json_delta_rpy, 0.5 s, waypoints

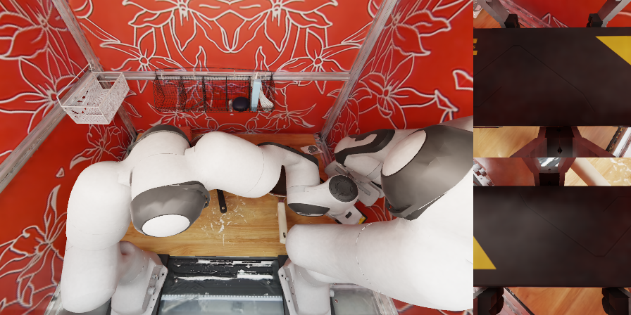R 257 -463 176, -19 28 -94, 78 63 3, 78. L 184 -378 183, 22 -23 -95, -77 -63 -3, 0. Camera -121 -51 876, 62 0 -78, 1 -100 0

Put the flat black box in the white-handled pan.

{"right": {"position": {"x": 86.4, "y": 105.7, "z": -1.7}, "rotation": {"roll": 2.3, "pitch": 4.1, "yaw": 0.0}}, "left": {"position": {"x": 121.4, "y": 69.2, "z": 10.9}, "rotation": {"roll": -4.5, "pitch": -1.5, "yaw": -0.8}, "grip": 0.03}}
